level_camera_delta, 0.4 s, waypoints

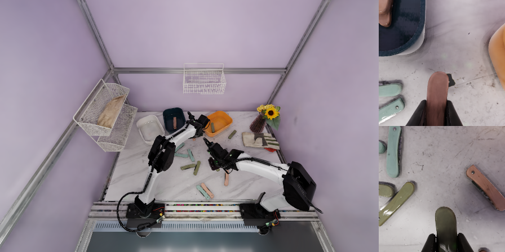R 146 804 366, -16 91 39, 92 0 38, 22. L 19 802 577, -13 85 51, 97 1 24, 22. Camera 885, 0 78 63, 100 0 0

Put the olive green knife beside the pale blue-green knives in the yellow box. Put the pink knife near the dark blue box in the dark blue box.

R510449622504493502478 L377442508510507500478
